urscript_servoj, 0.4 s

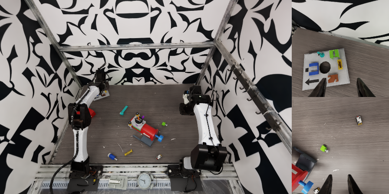R joints -7 81 83 -73 -8 -4, 302 -315 216, 33 9 -94, -1 -99 -10, 23. L joints -6 135 121 -33 -16 -13, 617 285 129, 66 22 -71, 27 -96 -5, 47. Camera -133 -87 921, 62 1 -78, 0 -100 -2
servoj([-0.1206, 1.4142, 1.4440, -1.2702, -0.1355, -0.0659]) # right
rq_move(190) # right
servoj([-0.1060, 2.3497, 2.1125, -0.5714, -0.2857, -0.2353]) # left
rq_move(122) # left

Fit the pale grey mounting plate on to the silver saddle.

rq_move(192) # right
servoj([-0.0782, 2.4364, 2.1739, -0.4573, -0.3388, -0.2812]) # left
rq_move(119) # left
